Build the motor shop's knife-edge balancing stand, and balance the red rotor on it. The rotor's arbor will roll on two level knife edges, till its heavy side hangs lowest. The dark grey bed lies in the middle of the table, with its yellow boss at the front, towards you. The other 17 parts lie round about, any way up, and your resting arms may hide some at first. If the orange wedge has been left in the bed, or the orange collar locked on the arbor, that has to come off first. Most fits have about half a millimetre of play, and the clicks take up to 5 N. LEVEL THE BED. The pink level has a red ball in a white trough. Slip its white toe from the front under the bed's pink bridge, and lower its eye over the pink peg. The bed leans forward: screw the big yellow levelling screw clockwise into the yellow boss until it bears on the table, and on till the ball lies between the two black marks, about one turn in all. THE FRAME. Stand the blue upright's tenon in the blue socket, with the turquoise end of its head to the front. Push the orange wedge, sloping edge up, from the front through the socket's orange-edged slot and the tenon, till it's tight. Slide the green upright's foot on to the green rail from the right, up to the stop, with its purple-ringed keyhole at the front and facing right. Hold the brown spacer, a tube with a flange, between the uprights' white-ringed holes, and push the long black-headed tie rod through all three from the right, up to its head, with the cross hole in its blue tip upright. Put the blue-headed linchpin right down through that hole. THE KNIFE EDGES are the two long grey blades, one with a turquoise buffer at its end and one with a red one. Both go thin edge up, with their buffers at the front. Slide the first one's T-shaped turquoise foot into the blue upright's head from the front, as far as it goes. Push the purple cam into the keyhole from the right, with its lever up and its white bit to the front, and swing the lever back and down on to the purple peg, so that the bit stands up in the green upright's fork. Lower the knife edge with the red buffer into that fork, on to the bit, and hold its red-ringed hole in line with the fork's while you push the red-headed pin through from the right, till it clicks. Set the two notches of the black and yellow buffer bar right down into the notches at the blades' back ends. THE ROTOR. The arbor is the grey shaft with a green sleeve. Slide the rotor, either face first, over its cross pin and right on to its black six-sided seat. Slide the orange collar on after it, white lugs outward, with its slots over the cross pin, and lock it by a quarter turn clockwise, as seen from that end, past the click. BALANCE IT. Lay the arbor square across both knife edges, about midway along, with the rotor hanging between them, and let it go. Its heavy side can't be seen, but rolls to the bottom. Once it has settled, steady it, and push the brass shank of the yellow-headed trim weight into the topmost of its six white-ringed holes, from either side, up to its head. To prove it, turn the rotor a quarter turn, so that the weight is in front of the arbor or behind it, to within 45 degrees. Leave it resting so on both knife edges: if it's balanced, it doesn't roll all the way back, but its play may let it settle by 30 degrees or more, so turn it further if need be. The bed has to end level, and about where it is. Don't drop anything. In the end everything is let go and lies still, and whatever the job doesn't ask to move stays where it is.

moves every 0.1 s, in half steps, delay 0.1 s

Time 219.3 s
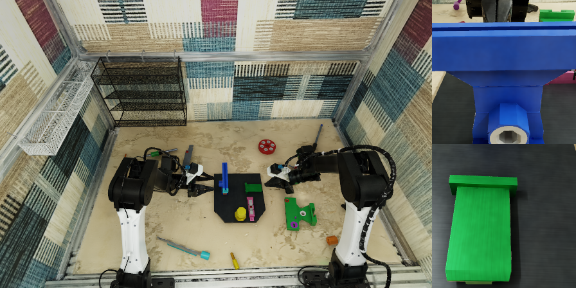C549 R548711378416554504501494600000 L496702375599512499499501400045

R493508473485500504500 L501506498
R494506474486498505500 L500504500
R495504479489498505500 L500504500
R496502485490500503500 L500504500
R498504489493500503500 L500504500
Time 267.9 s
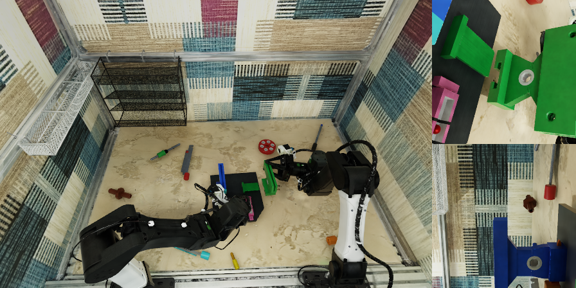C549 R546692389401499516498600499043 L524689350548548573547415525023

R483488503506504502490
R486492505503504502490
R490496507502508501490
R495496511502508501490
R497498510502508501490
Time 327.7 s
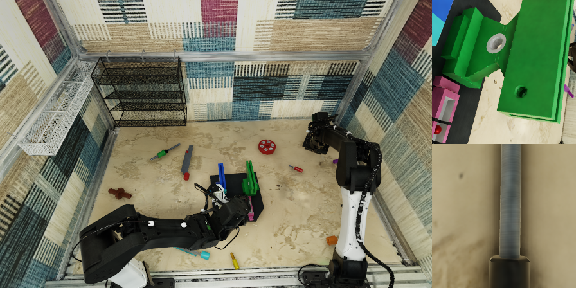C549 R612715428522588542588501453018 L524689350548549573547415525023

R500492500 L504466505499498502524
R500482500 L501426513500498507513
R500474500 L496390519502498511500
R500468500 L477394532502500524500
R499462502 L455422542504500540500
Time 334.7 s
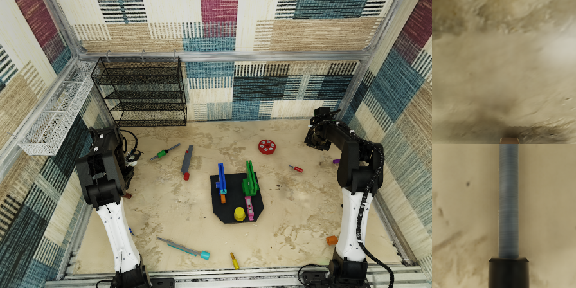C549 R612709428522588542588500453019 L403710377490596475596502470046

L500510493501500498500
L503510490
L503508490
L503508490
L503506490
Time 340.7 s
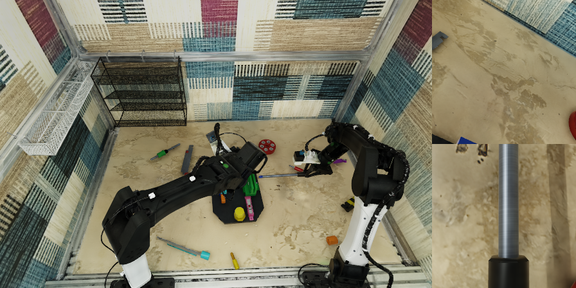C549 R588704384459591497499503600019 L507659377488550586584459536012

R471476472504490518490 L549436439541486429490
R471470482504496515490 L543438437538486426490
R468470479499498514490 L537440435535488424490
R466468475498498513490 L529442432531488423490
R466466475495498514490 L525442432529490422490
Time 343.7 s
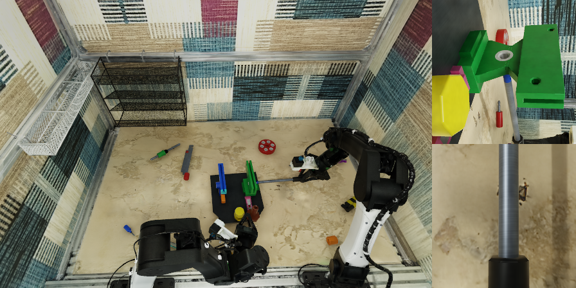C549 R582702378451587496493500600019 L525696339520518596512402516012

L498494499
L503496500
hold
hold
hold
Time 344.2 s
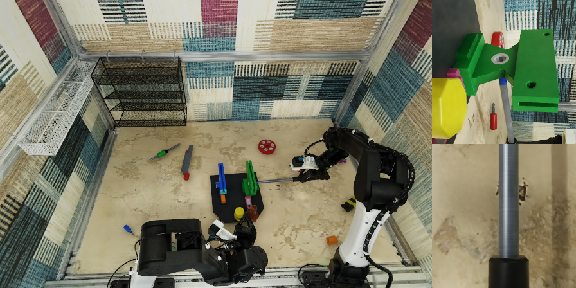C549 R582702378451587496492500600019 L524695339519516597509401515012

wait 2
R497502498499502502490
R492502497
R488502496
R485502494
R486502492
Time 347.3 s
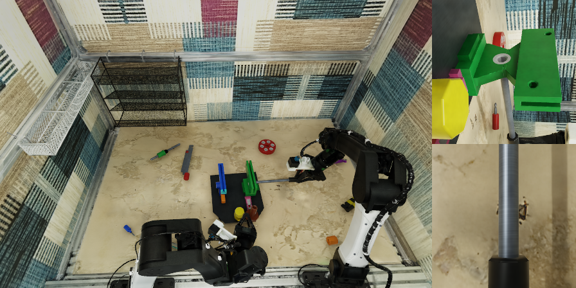C549 R578703378450587496493500600019 L524695339519516597510402515012

hold
L501498496501502506490
L503496490499502512490
L502492477500502527490
L502486467501504540490
L492472460505502551490
L478462459510500559490
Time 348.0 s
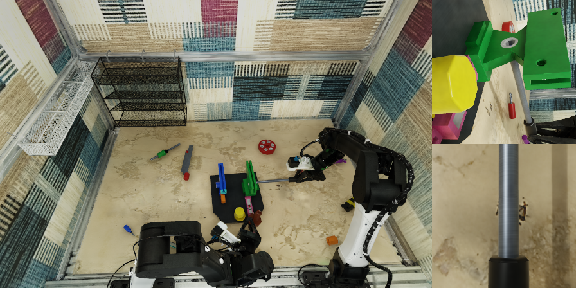C549 R578703378450587496493500600019 L527696335521520596524404515012

L465454463513498564490
L455450463517500569490
L454448474519500570490
L454446484520500571490
L462452505518498574490
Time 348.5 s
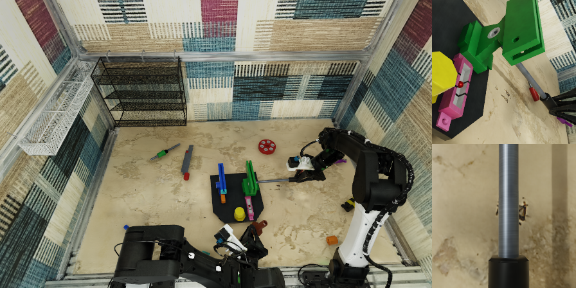C549 R578703378450587496493500600019 L526689326520524595557418508012

L466456520515498578490
L471458531514496579490
L470462538513496578490
L479464546509496573490
L487470545507498569490
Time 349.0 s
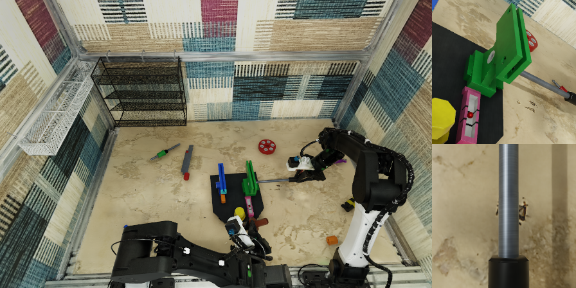C549 R578703378450587496493500600019 L525682328512526596584447504012

L498480550504500562490
L503492557503502557490
L494506570502500556490
L490514579501500550490
L480518579501498543490
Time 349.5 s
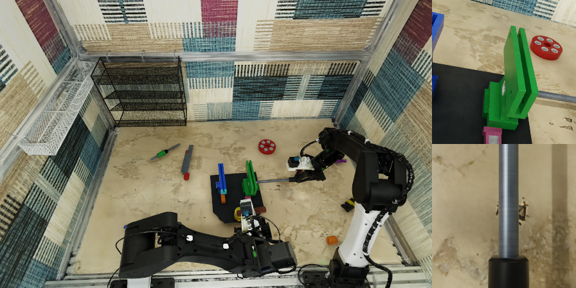C549 R578703378450587496493500600019 L525680339502527596597477504012

L472522576502498538490
L470526559502498528490
L473526545502498521490
L487522528503498510490
L496520519
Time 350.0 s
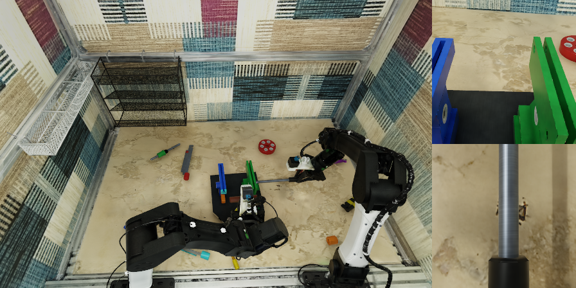C549 R578703378450587496493500600019 L522683352496527596600495506012

L498530516503500500490
L494538518
L485548524500498503490
L479552529501496506490
L473546535501492506490
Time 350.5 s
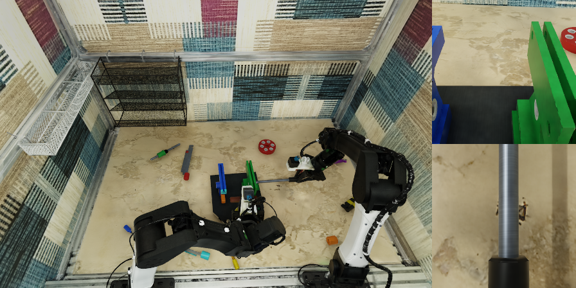C549 R578703378450587496493500600019 L522690355496527596600498505012

L469538537501488506490
L474522536502486501490
L480510535501484498490
L491500530504486495490
L494492525504488495490
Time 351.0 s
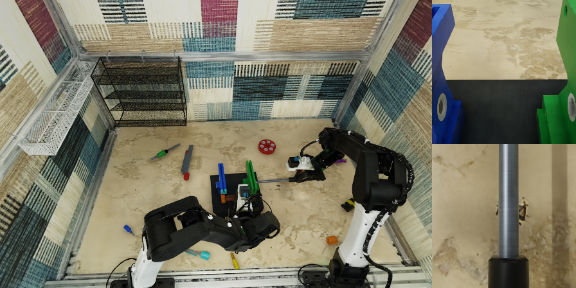C549 R578703378450587496493500600019 L519697361489528596599502510012

L490494517502490497490
L486496512503492500490
L486498509503492500490
L487498508503492500490
L487498508503492500490
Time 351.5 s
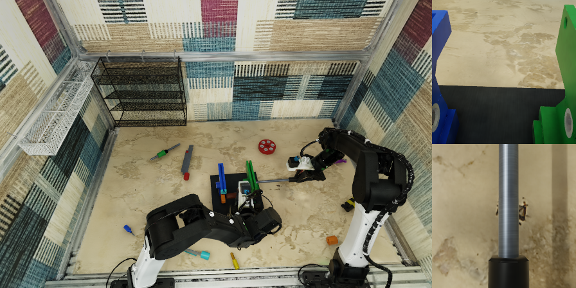C549 R578703378450587496493500600019 L520696362488528595599500512012

L487496508503494500490
L488496506503494500490
L489496505503496500490
L494496501
L496496499
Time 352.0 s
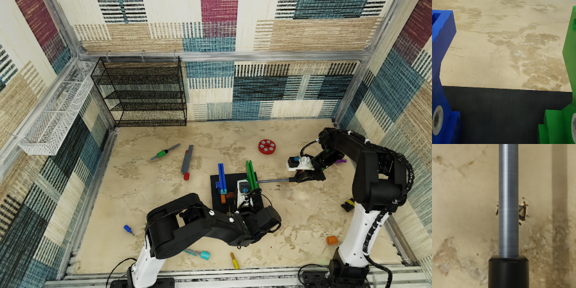C549 R578703378450587496493500600019 L519697363486528595599500514012

L496496499
L497498500
hold
hold
L497500500
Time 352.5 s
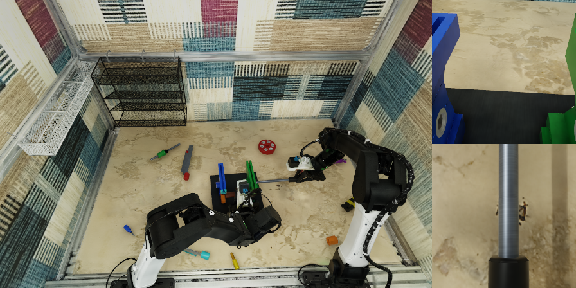C549 R578703378450587496493500600019 L518696364486527595599500515012

L497500500501498498490
L493500503
L492500504
L492502504
L493500503502498501490
hold
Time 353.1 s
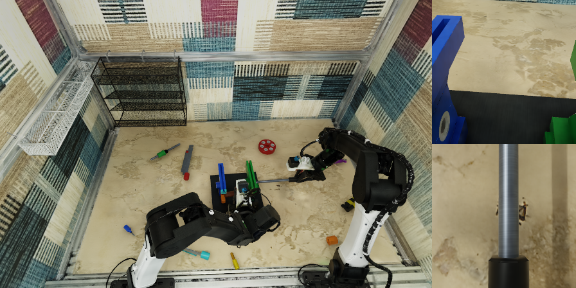C549 R578703378450587496493500600019 L518696364485526595599499516012

hold
hold
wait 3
L500504500
L500504503
L501502508
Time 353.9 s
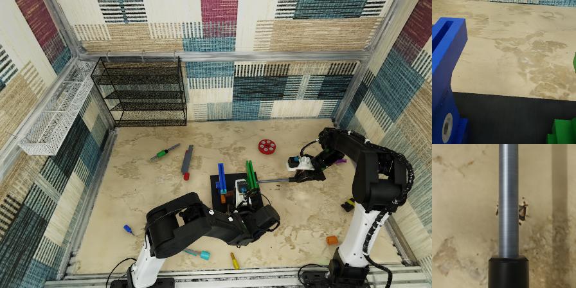C549 R578703378450587496493500600019 L517696364484526595599499517012

L499504514
L499504514
L502506514
L507508510
L511508508
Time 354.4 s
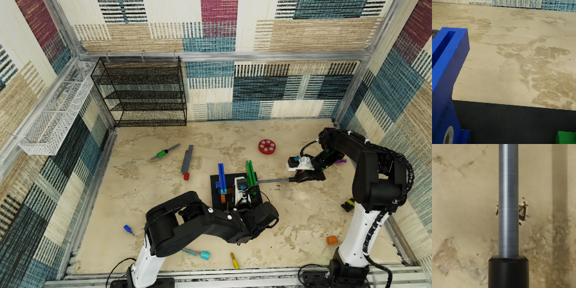C549 R578703378450587496493500600019 L516695366483525595598499518012

L513508507
L515504506
L518502506
L518500506
L518498506
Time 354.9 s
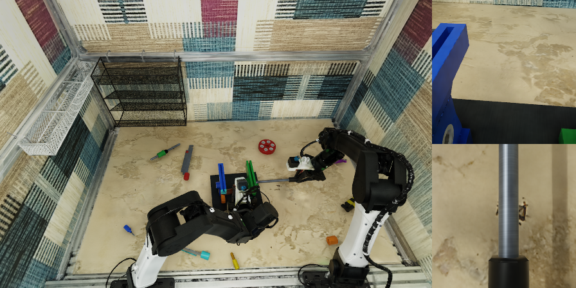C549 R578703378450587496493500600019 L516696367482525595598501518012

L518498506
L516498504
L514498505
L509502501
L504504501
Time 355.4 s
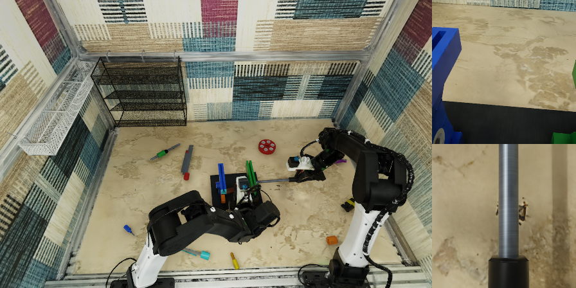C549 R578703378450587496493500600019 L518695367483524595598499518012

L503506500
L503506500
L500504500
hold
hold
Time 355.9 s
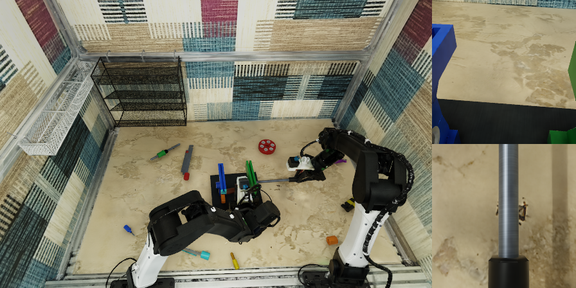C549 R578703378450587496493500600019 L518696367484525595599500517012

hold
L500500503499502502490
L500500507499504502490
L499500514499508502490
L499498519500510500490
L498498520501512498490
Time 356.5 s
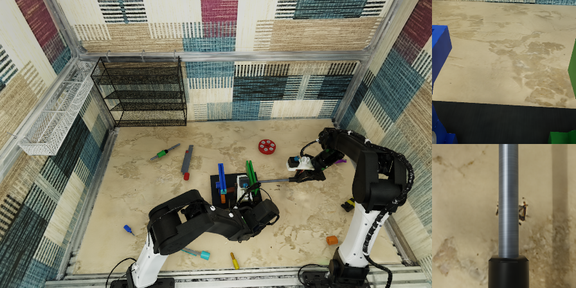C549 R578703378450587496493500600019 L518697369485527595599501515012

L499496519502512497490
L501492513502508497490
L502490511504508495490
L501490513504506498490
L497490510504506498490
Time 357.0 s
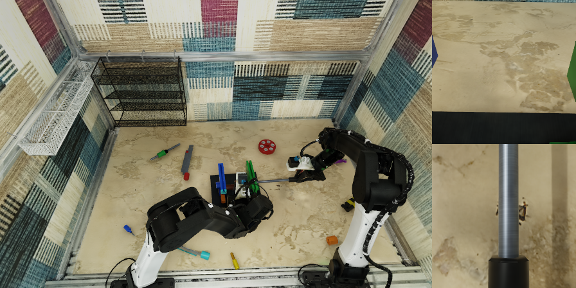C549 R578703378450587496493500600019 L518697372490528596599501510012

L497492510504504498490
L496494509
L496494505
L496496502
L497498500
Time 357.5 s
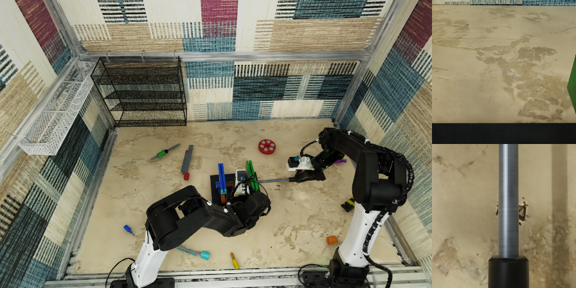C549 R578703378450587496493500600019 L518697375492527596600502508012

L497498498
L497498498
L497498498
L497498498
L498496499
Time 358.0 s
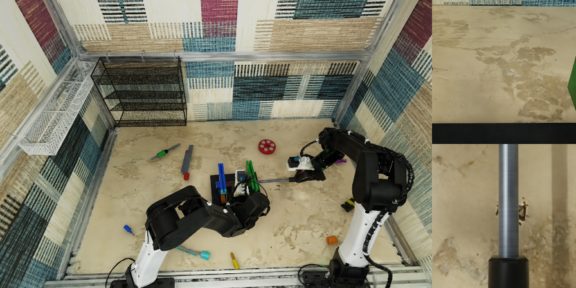C549 R578703378450587496493500600019 L518697375492527596600501508012

L500496500
L500496500
hold
hold
hold
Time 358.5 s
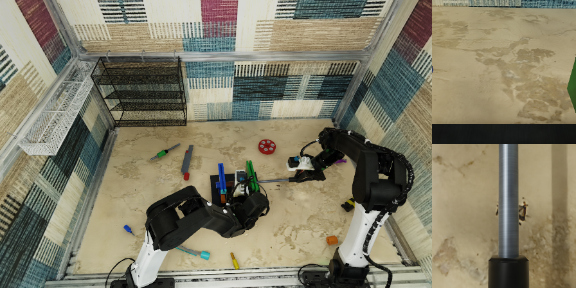C549 R578703378450587496493500600019 L518697375492526596600500508012

L498496499
L498494499
L498494499
L498494499
L498494499
L498494499
L500494500
L500494500
L500494500
L500494500
L500494500
L500494500
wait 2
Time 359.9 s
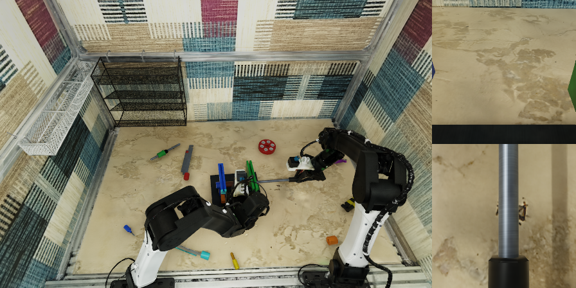C549 R578703378450587496493500600019 L518696375492526596600501508012

R497500500500500500508 L500500500501500498508
R496500499
R490500500
R484500501
R483500500
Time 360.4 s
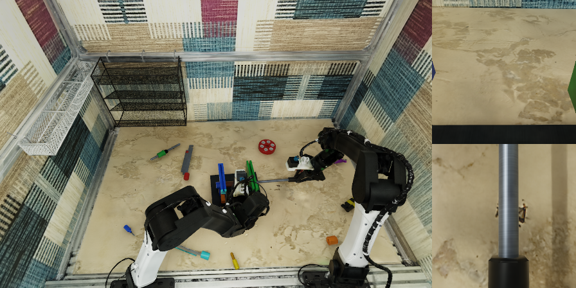C549 R577703378450587496493500600019 L518696375492526596600501508012

R483500500498500499500
R486500499
R487500501
R492500501
R494500501
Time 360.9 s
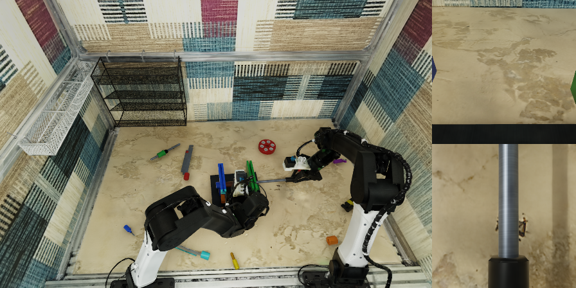C549 R575703378450587496493501600019 L517696374492526596600501508012

R494500501
R494500501
R496500502
R496500502
hold
hold
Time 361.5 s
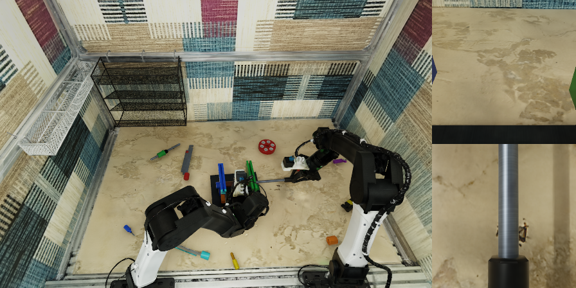C549 R573703378451587495493501600019 L517696375492526596600501508012

R503500502
R503500502
R503500502
R503500502
R503500502
R494500501503500500490
R483500500
R467500498
R451500499
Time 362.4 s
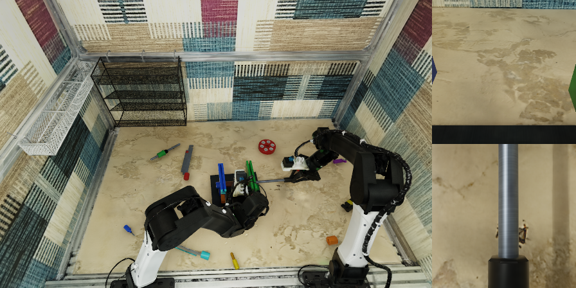C549 R573703378451587496493501600019 L517696375492526596600501508012

R441500500
R442502498
R444500496
R442500495
R444500496
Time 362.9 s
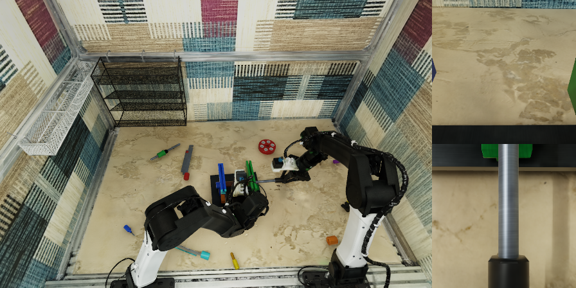C549 R563703377452587496492500600019 L517696375493526596600501507012

R448500497
R460498498
R466498500
R471498499
R471498499
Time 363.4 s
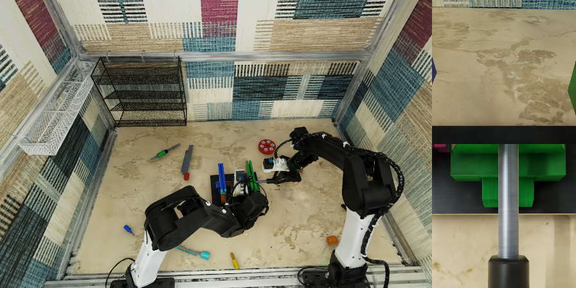C549 R555703377452587495493501600019 L517696375493526596600500508012

R474500498
R474500498
R477500498
R478500499
R478500499
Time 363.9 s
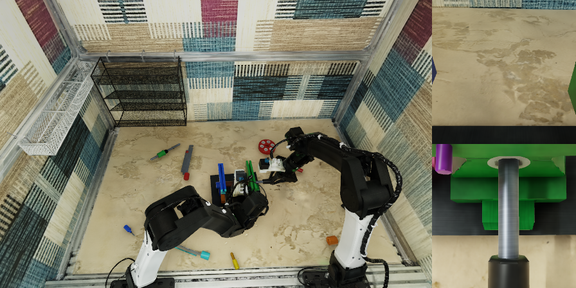C549 R552703376452587495493501600019 L517696375493526596600500508012

R483500500
R486500499
R487500501
R487500501
R487500501
R488500499
R490500500
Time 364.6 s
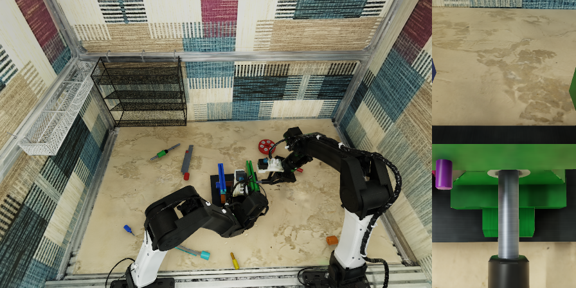C549 R551703376452587495493501600019 L517696375493526596600500508012

R490500500
R492500501
R492500501
R494500501
R494500501
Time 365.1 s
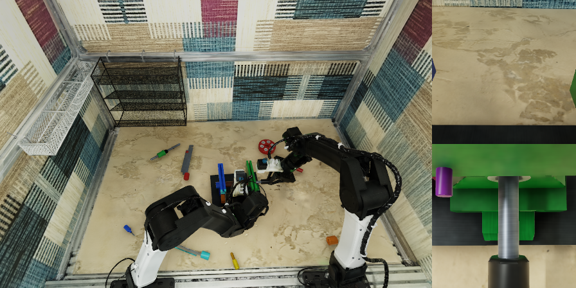C549 R550703376452588496493501600018 L517696375492526596600500508012

R494500501
R496500502
R496498502
R496498502
R496498502
R496500502
R497500500
R497500500
hold
R490498500
R486498499
R478498499
R471498499
R464498499
R461498499499500504490
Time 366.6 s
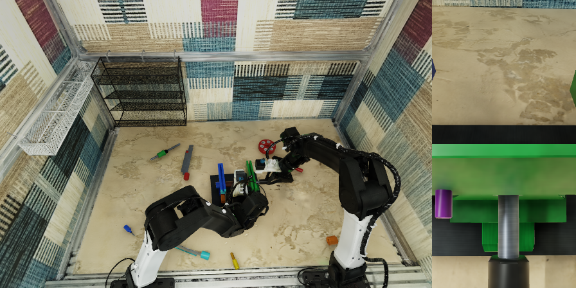C549 R547703376452588496493500600019 L517696375492526596600500508012

R476498500
R491500499
R491500499
R486500499
R486500499
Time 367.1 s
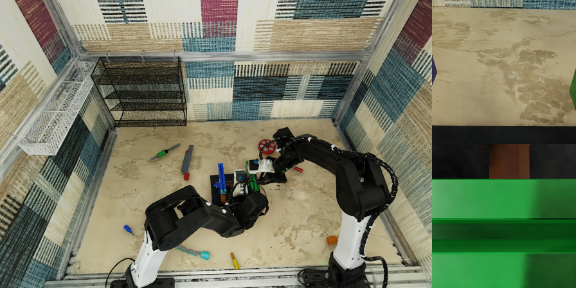C549 R542702376451587497493499600019 L517696375492526596600500508012

R486500499
R487500501
R487500501
R487500501
R487500501
R489500502
R487500501
R487500501
R487500501
R487500501
R489500502
R487500501
R487500501
R487500501
R487500501
R493500500499500502522 L500500500500500500522
R497500500500500500522 L500500500500500500522
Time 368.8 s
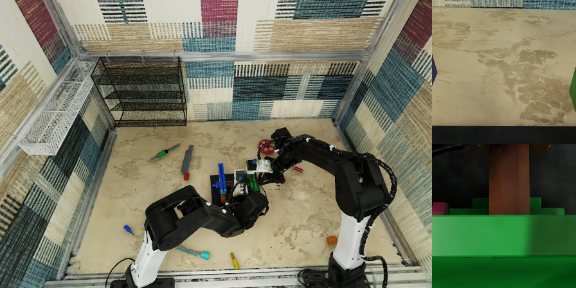C549 R540702376451587497493499600021 L517696375492526596600500508016

R503502500498500499516 L500504500496502502513
R523508502497504493500 L500514497494504505500
R529510504496504492500 L499516494493504507500
R529510504496504492500 L499516494493504507500
R529510504496504492500 L501514496494504505500
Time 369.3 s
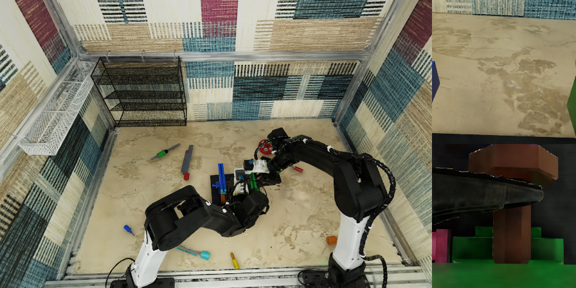C549 R536701375448585497491498600039 L517694375491524597600498510033

R529508504497504493500 L500512497495504504500
R526508502497504493500 L501508498
R524508500497502493500 L501504498
R518508498497502493500
R512508497497500493500
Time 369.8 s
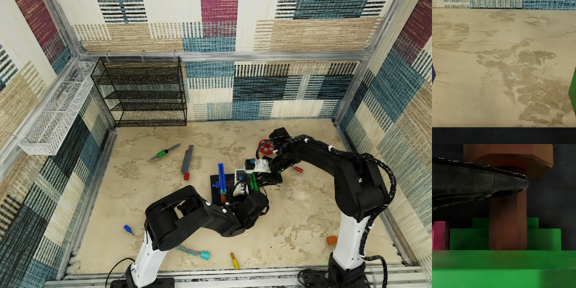C549 R538702375448586497493499600039 L518696375492526596600501508033

R508506499500500493500
R507506500
R506506502
R503504502
hold
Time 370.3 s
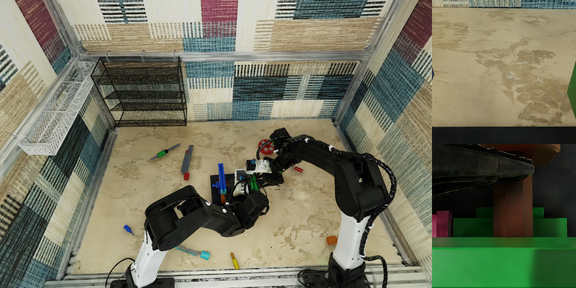C549 R539702375451587497493500600039 L518696375493526596600501508033

hold
hold
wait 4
R502496501 L499498494
R504490501 L501498488
R511478498 L500494476
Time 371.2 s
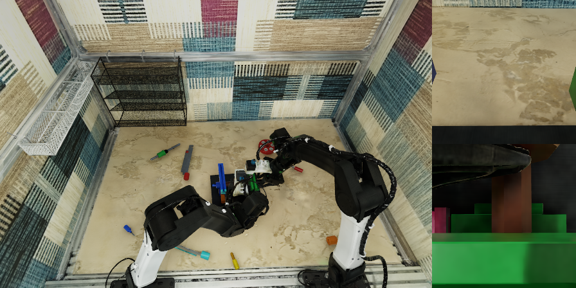C549 R540702375451587497493500600039 L517696375493527596600501508033

R518466498 L502490462
R527444497497498500500 L502476452499498504500
R532424496497498500500 L500464453498498506500
R534392497 L483442476495500511500
R534372495499500502500 L468428497491502513500
